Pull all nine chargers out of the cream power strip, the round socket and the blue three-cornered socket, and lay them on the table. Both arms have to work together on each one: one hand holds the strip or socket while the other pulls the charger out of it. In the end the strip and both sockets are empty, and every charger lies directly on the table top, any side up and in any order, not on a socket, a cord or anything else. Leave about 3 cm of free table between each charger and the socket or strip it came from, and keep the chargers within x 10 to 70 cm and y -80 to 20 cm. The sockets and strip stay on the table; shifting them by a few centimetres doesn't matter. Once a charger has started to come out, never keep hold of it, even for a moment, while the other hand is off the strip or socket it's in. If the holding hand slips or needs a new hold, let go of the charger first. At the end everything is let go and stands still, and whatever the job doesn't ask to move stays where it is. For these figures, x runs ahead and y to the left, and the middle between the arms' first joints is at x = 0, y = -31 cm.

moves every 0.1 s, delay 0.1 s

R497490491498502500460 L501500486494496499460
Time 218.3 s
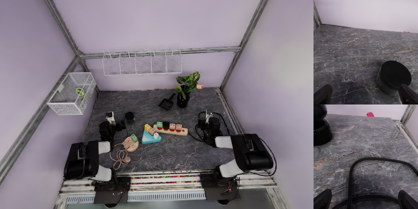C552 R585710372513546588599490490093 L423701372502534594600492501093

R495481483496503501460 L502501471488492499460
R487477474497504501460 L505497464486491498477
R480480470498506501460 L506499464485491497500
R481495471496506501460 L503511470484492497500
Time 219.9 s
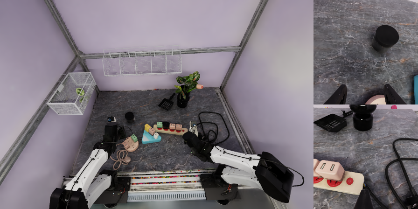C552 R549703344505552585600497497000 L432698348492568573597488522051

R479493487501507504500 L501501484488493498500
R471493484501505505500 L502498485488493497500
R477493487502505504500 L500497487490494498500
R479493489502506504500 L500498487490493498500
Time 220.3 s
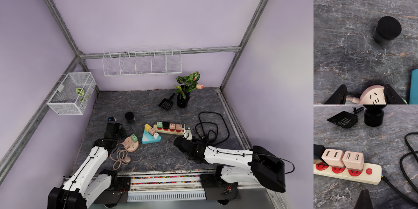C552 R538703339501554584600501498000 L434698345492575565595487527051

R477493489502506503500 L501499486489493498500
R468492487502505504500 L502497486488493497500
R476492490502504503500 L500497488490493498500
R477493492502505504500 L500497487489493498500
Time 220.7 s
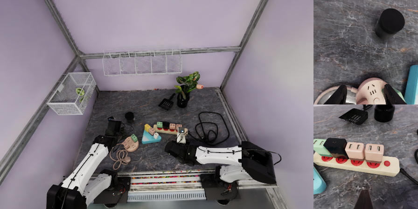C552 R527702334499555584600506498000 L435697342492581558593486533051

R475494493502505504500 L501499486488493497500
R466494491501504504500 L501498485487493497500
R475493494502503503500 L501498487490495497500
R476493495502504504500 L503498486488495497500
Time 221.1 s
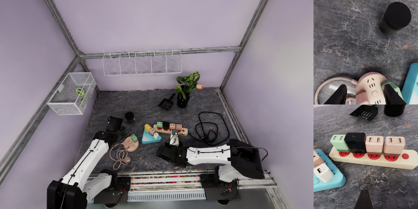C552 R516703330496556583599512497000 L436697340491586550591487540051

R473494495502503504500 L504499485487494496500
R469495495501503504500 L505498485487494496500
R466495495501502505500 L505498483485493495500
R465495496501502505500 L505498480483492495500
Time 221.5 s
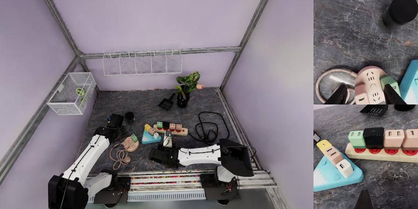C552 R505702328492557582598518497000 L437696338492591541588487545051

R474496497501502504500 L504499483485493496500
R472497497500501504500 L504499480485493496500
R471497497499501504500 L504500478483492495500
R465498498499500505500 L506499478482492495500
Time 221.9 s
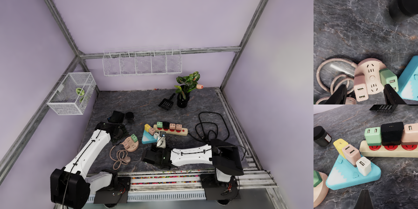C552 R495702328489556582597525496000 L439696336494595529584489552051

R465499496498500506500 L506499477481491494500
R469500496498499506500 L506502475481491495500
R470500497498499506500 L504504473480491495500
R472500497498499506500 L503507474481492496500
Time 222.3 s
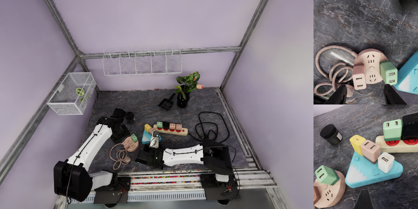C552 R484702327484557580595531497000 L441696333498599516580492559051

R472500497498499507500 L502508477482492497500
R475501497498499507500 L499505482487494499500
R477502497498499506500 L497501487492495500500
R479502497498499506500 L497498490495497501500
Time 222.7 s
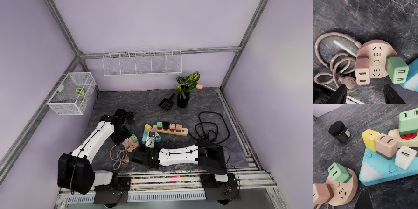C552 R476702327479558579593538497000 L442700329501600504577497564051

R479502497497499506500 L496497490495497501500
R480501497498499506500 L496497490495498501500
R480501497498499506500 L496497490495498501500
R481501497498500507500 L496497490495498501500
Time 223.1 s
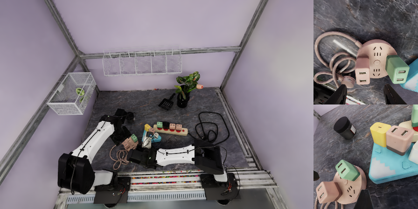C552 R471703326474559577590543497000 L442700329501600503576497565051

R480501497498500507500 L497497492496498501500
R480500497498499507500 L498498494497499500500
R479500497498499507500 L499499496
R480500497498499506500
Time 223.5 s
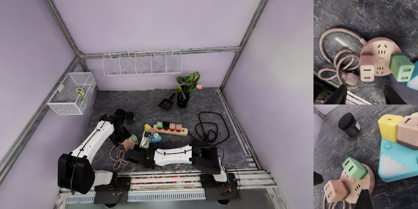C552 R466704326470559575587549497000 L442699327500600500575500566051

R479500498498499506500
R481502498499499505500
R483503498499500505500
R486503498499500504500
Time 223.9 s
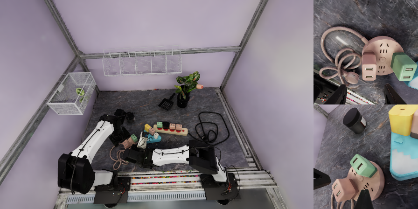C552 R461704326466559574584554497000 L441699326501600499575500566051

R489505498
R491505498
R492507498
R493508498
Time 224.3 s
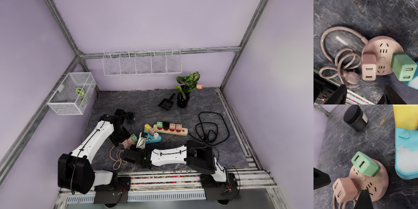C552 R459706326464559573583556496000 L441699326501600499575500566051

R494505498
R495502498
R496500498
R496500498
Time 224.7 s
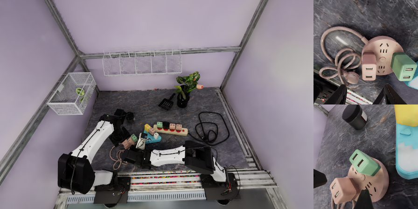C552 R458708326464558573583556496000 L441699326501600499575500566051

R496501498
R497501498
hold
hold
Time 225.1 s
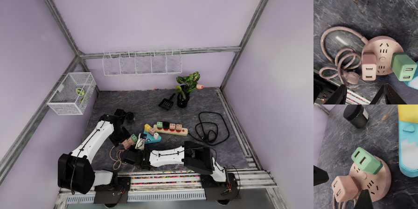C552 R457708325463558572582556496000 L441699326501600499575500566051

R501499502
R501499502
R502500501
R503501501
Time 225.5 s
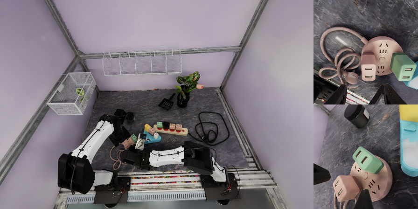C552 R456708325463558572582557496000 L442699326501600499575500566051

R503501501
R502501501
R502501501
hold
hold
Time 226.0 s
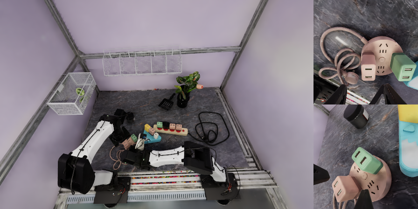C552 R457708325464558573583556496000 L442699326501600499575500566051

hold
R496501502499500501500 L500500501500500500508
R492501504 L500500502501500500508
R490503505 L503504504
R489504506 L506508504
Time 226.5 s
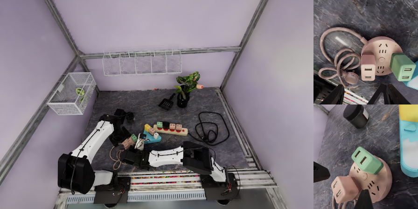C552 R456708325464558573583556496000 L442699327501600500575500566058

R491507505 L507512503501499500500
R492509506 L507516501
R494510506 L504519498
R493509506 L502521497
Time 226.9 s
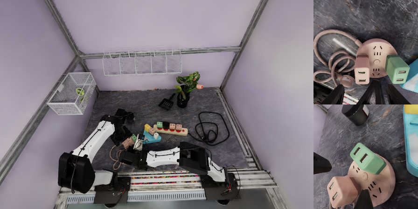C552 R454712326465559573583555496000 L443701329502600502575497566058

R493509505500499503500 L501521497498498501500
R494510503500499503500 L501521497
R496511503 L501521496
R498512502499499501500 L500521496
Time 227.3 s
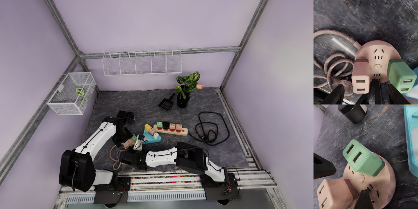C552 R453715327465558573583556496000 L443705329502600502574498567058

R501513501498499499500 L500520496
R504514500498498497500 L500518497
R504513499498498497500 L500516497
R505514499497498497500 L500515495
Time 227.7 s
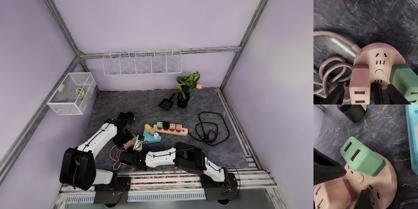C552 R453716327464558573582556496000 L444710329502600502574497567058

R505515499497498496500 L499515492497499501500
R506516499497498496500 L499515490496499501500
R506517498497498496500 L499514490496499501500
R506517498497498496500 L499512491497499501500
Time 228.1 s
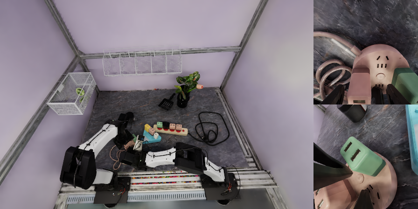C552 R453716327464558573582556496000 L443712329502600502574498567058

R506517499497498496500 L499509492497499501500
R506517499497498496500 L499507493497499501500
R506517499497498496500 L499507493497499501500
R506517498497498495500 L499507493497499501500
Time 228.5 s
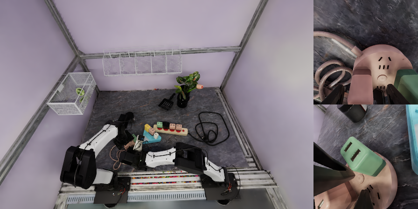C552 R452716327464557574582557496000 L443713328502600501574498567058

R507516498497498495500 L500507493497499501500
R506515498497498495500 L499506494
R506515498497498495500 L500504496
R507514498497498494500 L500501498
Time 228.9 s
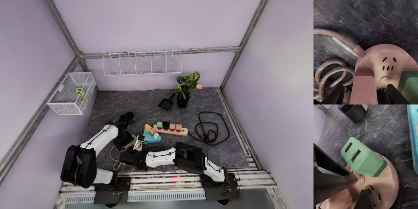C552 R452716327463557574581558496000 L443714327501600499573500568058

R507514498497498494500
R507514498497498494500
R507514498497499494500
R507514498497499494500
R507514498497499494500
R507514498497499494500
R507514498497499494500
R513527493494497490500 L500500500500500501460
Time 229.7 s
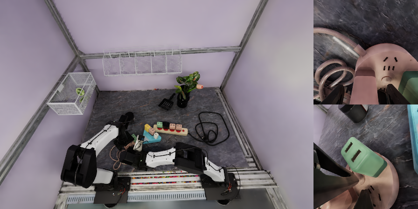C552 R452716327463556574581558496000 L443715327501600499573500568058

R519541488492496485500 L501499500500500501460
R523548486490495482500 L501499501500500501461
R523548486490495482500 L501499501500500500474
R523547486490495482500 L501499501500500500475
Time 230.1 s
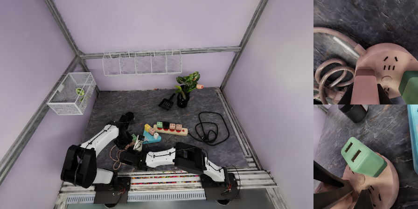C552 R452716327463556574581558496000 L443715327500600499573501568027

R523547486490495482500 L501485503502500499475
R523547486490495482500 L502470505504500499490
R523547486490495482500 L502467506504500499490
R523547486490495482500 L502456506505500498490
R523547486491495482500 L502450507506500498490
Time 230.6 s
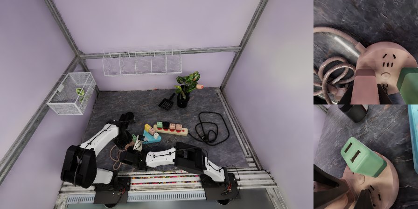C552 R452716327463557573581558496000 L443711327500600499573501568027

R523547486491495482500 L502462504504500498490
R519539488492496485500 L500479498
R516533490494497487500 L499492494
R514529492495497489500 L500494496
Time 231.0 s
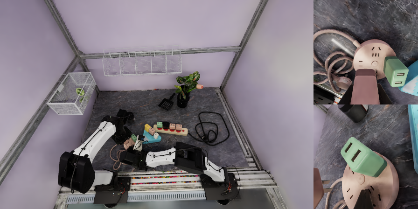C552 R452716327463557573581558496000 L444702329501600503573497568027

R512525493495498490500 L501495499
R511523494496498491500 L501495500
R509520494496498492500 L501495500500500499490
R508518495497498493500 L501495500
R507515496497499494500 L501495500
